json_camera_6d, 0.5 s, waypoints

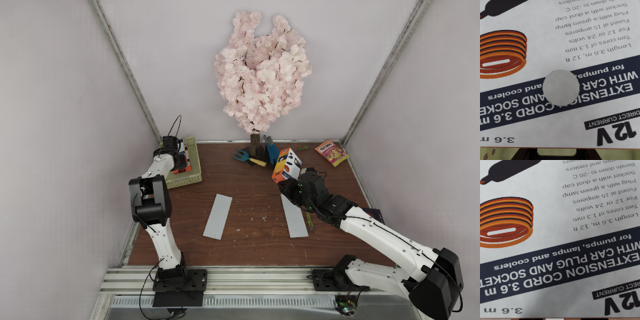R 175 108 780, -37 -16 92, 65 66 38, 39. L -324 25 1000, -18 15 97, 96 -21 21, 39. Camera 887, -2 -64 -77
{"right": {"position": [0.175, 0.108, 0.780], "rotation": [0.659, -0.739, 0.142, 0.654, 0.656, 0.377], "gripper": 0.039}, "left": {"position": [-0.324, 0.025, 1.000], "rotation": [-0.234, -0.966, 0.109, 0.956, -0.208, 0.208], "gripper": 0.039}}

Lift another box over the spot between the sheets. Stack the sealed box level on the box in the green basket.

{"right": {"position": [0.175, 0.109, 0.781], "rotation": [0.659, -0.739, 0.141, 0.657, 0.656, 0.372], "gripper": 0.036}, "left": {"position": [-0.319, 0.029, 1.018], "rotation": [-0.229, -0.967, 0.114, 0.965, -0.210, 0.155], "gripper": 0.036}}
